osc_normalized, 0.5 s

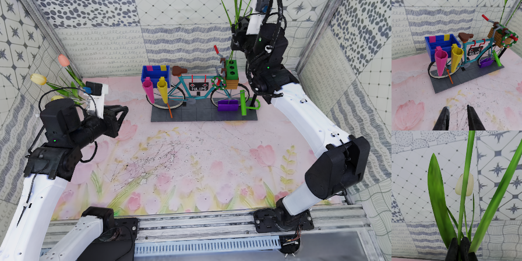R 499 -167 454, 99 13 7, 14 -98 -14, 2. L 289 207 320, 79 -47 -39, -45 -88 16, 18. Camera -117 2 858, 51 -2 -86, -5 -100 -1

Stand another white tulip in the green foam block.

[-0.033, 0.042, 0.025, -0.274, -0.160, -0.027, 1.00, 0.000, 0.000, 0.000, 0.000, 0.000, 0.000, 0.57]
